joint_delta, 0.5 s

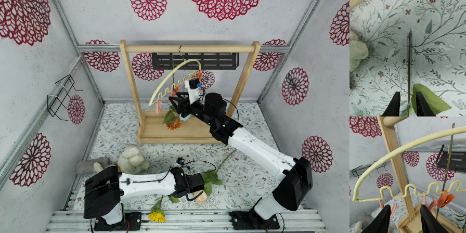R joints 39 93 84 6 -10 12, 385 49 410, 66 75 -2, 74 -65 -19, 44. L joints -74 93 61 -62 -28 -57, 148 79 89, 45 19 -87, -24 -92 -32, 24. Camera -122 59 891, 64 -1 -77, -1 -100 0

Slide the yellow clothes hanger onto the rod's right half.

R500500500501500500501 L499502497481496498499
